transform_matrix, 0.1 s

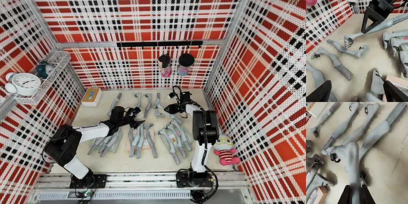R 449 -176 92, 36 71 -61, 56 -69 -47, 21. L 365 11 132, 53 -73 -43, -85 -48 -22, 79. Camera -128 -83 876, 64 1 -77, -1 -100 -2
right matrix: 0.749 0.556 0.361 0.449 0.171 -0.688 0.705 -0.176 0.640 -0.466 -0.610 0.092; gripper: 0.021
left matrix: 0.050 -0.848 0.527 0.365 -0.480 -0.483 -0.732 0.011 0.876 -0.216 -0.432 0.132; gripper: 0.079

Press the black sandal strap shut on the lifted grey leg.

right matrix: 0.716 0.667 0.205 0.407 0.223 -0.496 0.839 -0.156 0.662 -0.555 -0.504 0.121; gripper: 0.002
left matrix: -0.205 -0.855 0.476 0.392 -0.440 -0.353 -0.825 -0.018 0.874 -0.379 -0.304 0.154; gripper: 0.080
